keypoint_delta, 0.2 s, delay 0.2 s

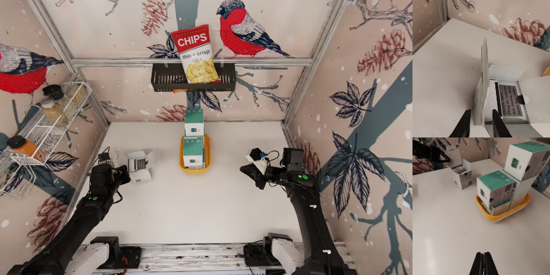R 145 629 370, -79 43 44, 49 0 87, 0. L -369 724 429, -10 51 86, 95 -22 24, 22. Camera 874, 0 76 64, 100 0 0

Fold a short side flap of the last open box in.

R500500500500500500500500500 L504482473501495503493497501
